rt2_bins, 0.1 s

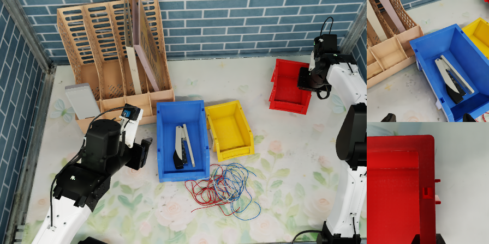R 525 -359 93, 41 -10 -91, -25 -97 -1, 9. L 271 183 243, 72 -35 -59, -44 -90 0, 56. Camera -138 77 979, 52 -1 -85, -4 -100 -1

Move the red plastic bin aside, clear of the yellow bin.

0 128 128 122 128 129 128 255 128 128 128 128 128 128 92
